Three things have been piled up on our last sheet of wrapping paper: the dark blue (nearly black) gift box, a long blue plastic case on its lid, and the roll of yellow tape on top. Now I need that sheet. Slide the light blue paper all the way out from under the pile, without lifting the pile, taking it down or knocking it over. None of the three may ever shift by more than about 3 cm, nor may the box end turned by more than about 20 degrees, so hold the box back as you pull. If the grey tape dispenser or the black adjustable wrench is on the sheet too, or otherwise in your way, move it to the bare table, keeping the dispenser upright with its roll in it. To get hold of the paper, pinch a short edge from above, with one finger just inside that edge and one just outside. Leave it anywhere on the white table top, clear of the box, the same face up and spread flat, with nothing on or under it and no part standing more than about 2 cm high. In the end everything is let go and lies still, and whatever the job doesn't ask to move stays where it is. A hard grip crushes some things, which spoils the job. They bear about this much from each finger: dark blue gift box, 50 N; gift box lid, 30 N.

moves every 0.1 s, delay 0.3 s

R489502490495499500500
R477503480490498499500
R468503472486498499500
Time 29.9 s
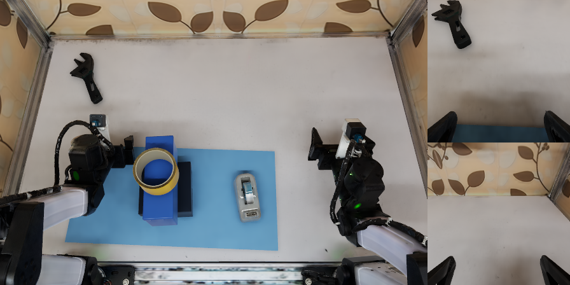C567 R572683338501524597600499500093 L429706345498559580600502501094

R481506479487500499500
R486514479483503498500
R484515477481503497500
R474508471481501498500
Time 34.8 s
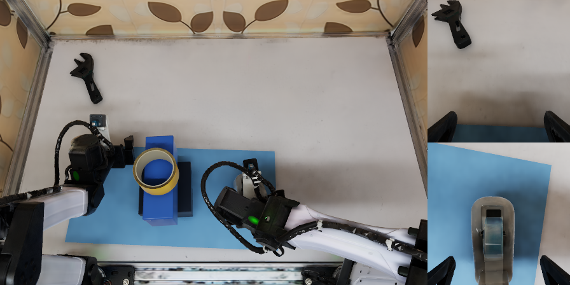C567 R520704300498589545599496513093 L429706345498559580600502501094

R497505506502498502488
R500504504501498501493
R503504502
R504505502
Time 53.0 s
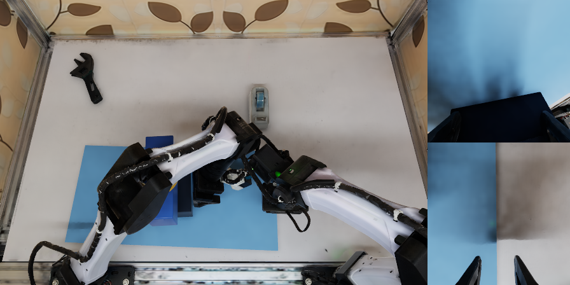C567 R538708297502600503600498496034 L485710306460590481506482402085

R498513493495500501500 L495501500
R499514493495500500500 L495500500
R499513494495500500500 L494499500
R499510494496500500495 L494498500
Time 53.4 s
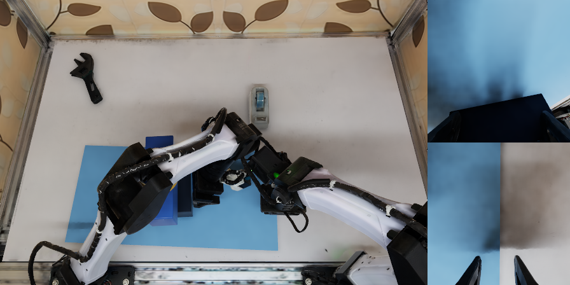C567 R537710297501600502600499496034 L485710306459589481506482402085

R499507494496500501495 L495497500
R499505494496500501500 L495496501
R499504494496500500500 L495495501
R499504494496500500500 L495495501
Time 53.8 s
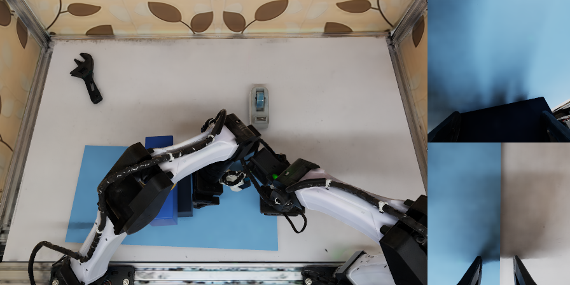C567 R537713296501600501600499496030 L485711306459590482505482402085

R499504494496500500500 L495495501
R500504495496501500493 L495495501
R500504495496501500493 L496495500
R501504495496500499500 L497496500
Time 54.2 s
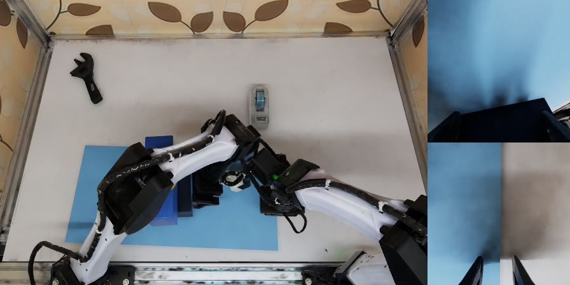C567 R537713296501600501600499496030 L484712306460590482505483402085

R503503495497500498500 L498497499
R503503495497500499500 L498497499
R503503495 L498498499
R503503495497500499477 L499498499
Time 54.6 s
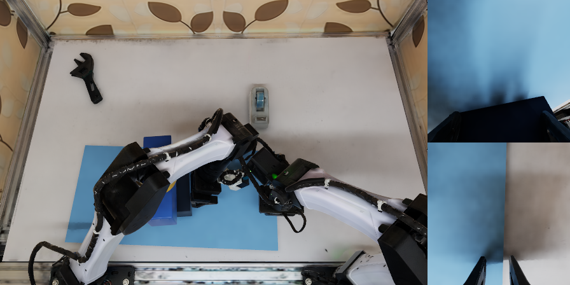C567 R536713296500600500600500496023 L484711307461590482506483402085

R503503495498500499477 L499499498
R502504495498500499491 L499499499
R502503496498500499493
R502503496498500499493
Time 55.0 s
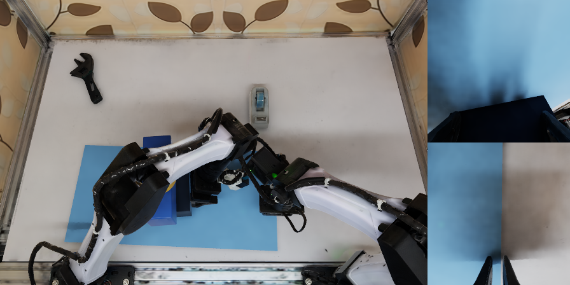C567 R537713296500600500600500496009 L484711307460590482506483402085

R502503496498500499493
R502503496
R502503496
R502503496
R502503496
R502503496
R502503497
R502503496
R502503496
R502503496
R502503497
R502503496
R502503496
R502503496
R505500498
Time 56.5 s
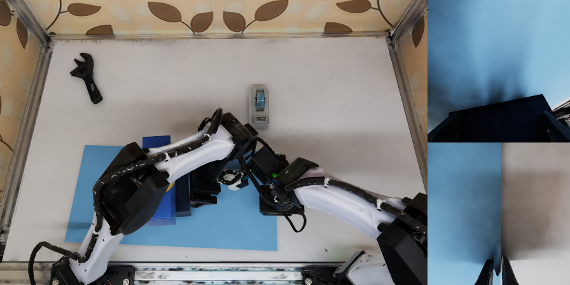C567 R537713296500600499600500496008 L483710306460590482506483402085

R507497500
R515497500
R523498501
R536498501
R549498501501499496493
R559498500501499492493
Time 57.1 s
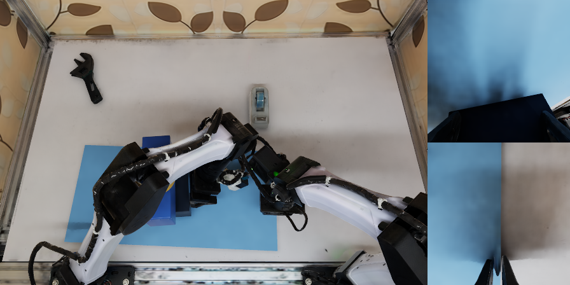C567 R537713296498600497600502496008 L483710306460590482506483402085

R562498499501499490493
R561498498501499488493
R560498497501498487493
R560498496501498487493
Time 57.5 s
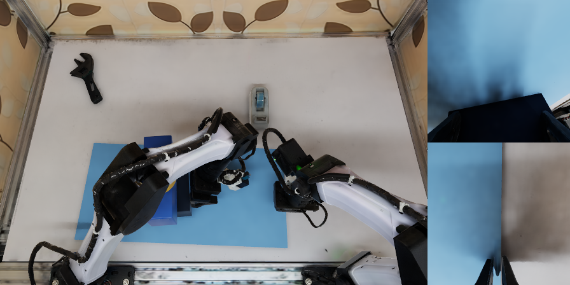C567 R546713298489599497599511496008 L484710306460590482506482402085

R559498496500497487493
R558498496500497487493
R556498497500497486493
R557498496500497486493 L498501499
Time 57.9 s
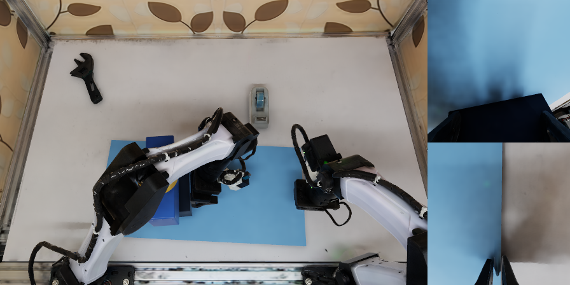C567 R558713299488599498599512494008 L484710306460590482506483402085

R558498497500497485493 L498501499
R559498497500497485493
R559498498500496485493
R560498499500496485493
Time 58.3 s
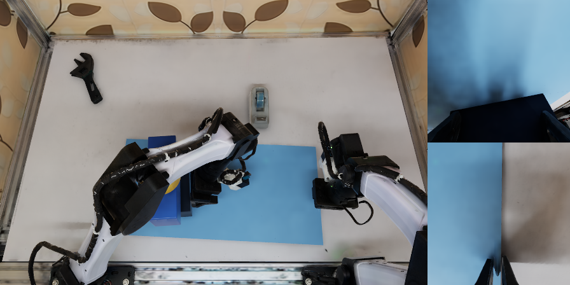C567 R568713299486599498599514495008 L484710306460590482506483402085

R561498500500496484493
R565498502500496483493
R569497504500496482493
R574497506500496481493
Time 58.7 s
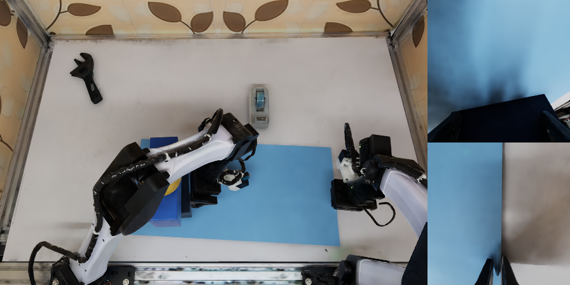C567 R578713298483599498598517494008 L483711306460590482506483402085

R578497507500496480493
R580497508500496479493
R584497509501496479493
R572497509501496478493
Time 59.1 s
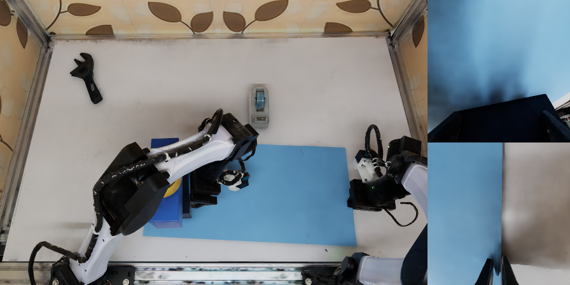C567 R588713298480598498598520495008 L483711306460590482506483402085

R500500500500500500493
R500500500500500500493
hold
hold
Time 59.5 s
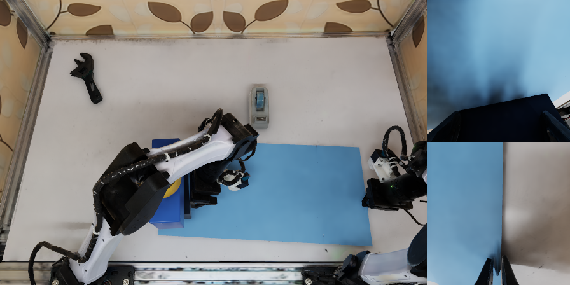C567 R597713298478597497597522495008 L483710306460590482506483402085

hold
R503499499500501492493 L500500501
R506498499500501486493 L499500500
R509498499501501481493 L498500500
R513497500501501479493 L497500500
R517497501501501483493 L497500500
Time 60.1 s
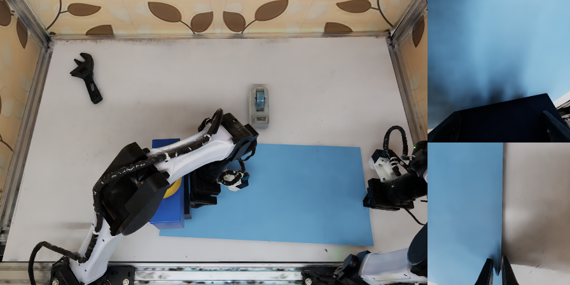C567 R597713298480598497598520495008 L483710306460590482506483402085

R519497500500501488493 L497500500
R520496500500500491493 L497501501
R522496501501500491493 L498501501
R525496501501500491493
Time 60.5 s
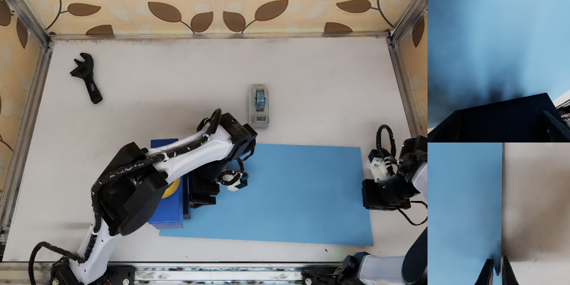C567 R597713298492600497600508495008 L482710306460590482506483402085

R528496502500500491493
R529496503500500490493
R529496503500499489493
R529496503500499487493
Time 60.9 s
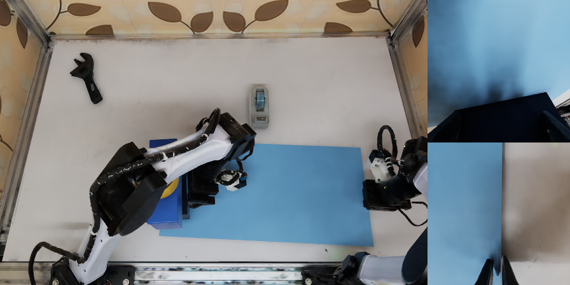C567 R597713298490599498599510495008 L482710306460590482506483402085

R529496503500499487493
R529496503500500486493
R529496503500500486493
R529496503500500486493
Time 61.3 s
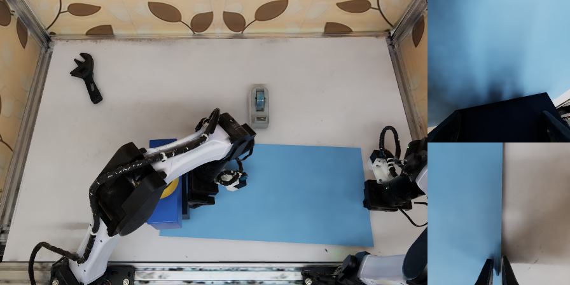C567 R597713298488599498599512495008 L482710306460590482506483402085

R529496503500500486493
R529496503500500486493
R529496503500500486493
R529496503500500486493
R529496503500500486493
R529496503500500486493
R529496503500500486493
R500500500500500500493 L500500500
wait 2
R502500499
R502500499
R502500499
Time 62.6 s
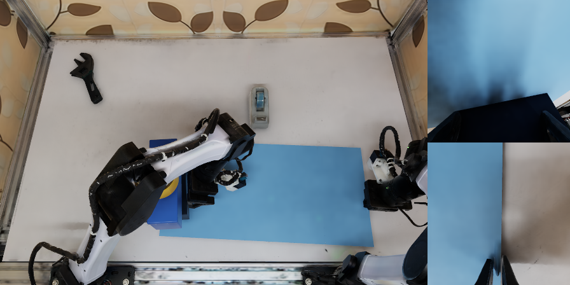C567 R597713298488599498599512495008 L482710306460590482506483402085

R502497500500500496493
R503494499499500492493
R503491499499500489493
R503488500500500487493
R509487501501500490493
R515488500501500493493
R524490501501500495493
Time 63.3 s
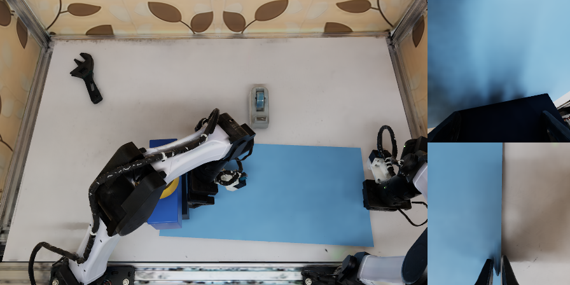C567 R597713298494600497600505495008 L482710306460590482506483402085

R533490503501499495493
R542490505501499494493
R548490508501498492493
R551490509502498490493
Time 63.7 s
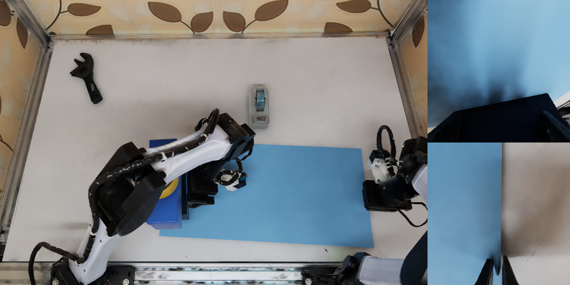C567 R597712297493600497600506494008 L482710306460590482506483402085

R552489510502498490493
R551490511503498490493
R548490512503498489493
R542491512504497490493
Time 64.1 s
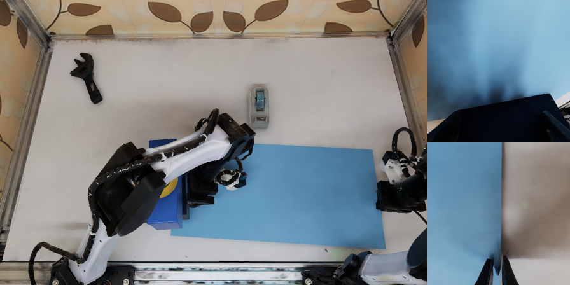C567 R606712296490599495599509493008 L482710306460590483505484402085

R534490512504497490493
R531491511504497491493
R530491512504498491493
R525492511504498493493
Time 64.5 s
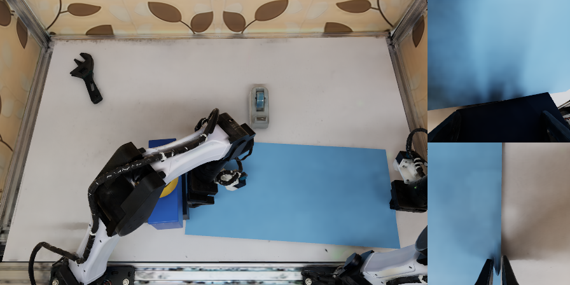C567 R614713297491599494599508493008 L482710306460590482506483402085

R521493509503498495493
R519493509503498496493
R521494509503498496493
R519494509503498496493
